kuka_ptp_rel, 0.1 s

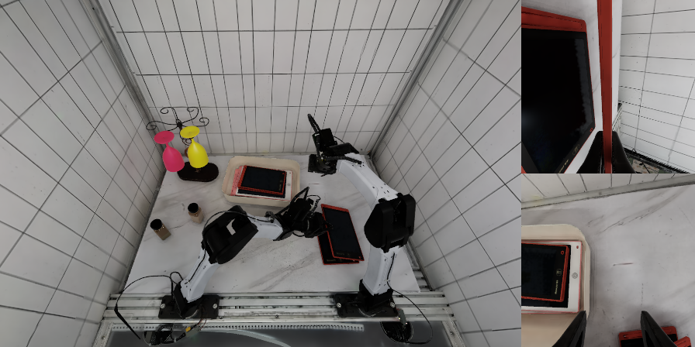R joints 17 112 106 -54 11 23, 476 -186 200, 52 -3 -86, -12 -99 -4, 49. L joints -56 127 74 26 28 -77, 257 -216 89, 4 -92 -39, 1 -39 92, 5. Camera -119 51 892, 63 0 -77, -1 -100 -1

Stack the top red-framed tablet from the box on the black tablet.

R: GRIP(49.8)
L: PTP_REL {A1 0.01, A2 0.87, A3 -0.05, A4 0.63, A5 0.04, A6 0.04}
L: GRIP(0.0)
